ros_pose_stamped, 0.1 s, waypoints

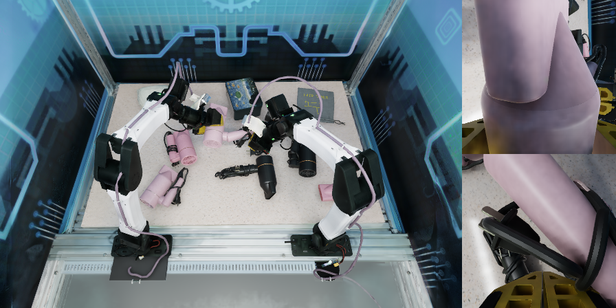R 326 -72 145, 16 57 -80, 94 -34 -6, 0. L 378 56 179, 4 -79 -61, -17 -61 78, 66. Camera -172 -1 943, 50 0 -87, 0 -100 0
right_pose: {position: {x: 0.3260, y: -0.0715, z: 0.1450}, orientation: {x: -0.782, y: -0.539, z: -0.239, w: 0.202}}
right_gripper: {position: 0.0000}
left_pose: {position: {x: 0.3782, y: 0.0565, z: 0.1792}, orientation: {x: 0.895, y: -0.067, z: 0.054, w: 0.438}}
left_gripper: {position: 0.0660}

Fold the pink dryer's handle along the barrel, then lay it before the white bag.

right_pose: {position: {x: 0.3820, y: -0.0381, z: 0.1576}, orientation: {x: -0.764, y: -0.548, z: -0.270, w: 0.207}}
left_pose: {position: {x: 0.3710, y: 0.0527, z: 0.1780}, orientation: {x: 0.893, y: -0.068, z: 0.041, w: 0.444}}
left_gripper: {position: 0.0259}
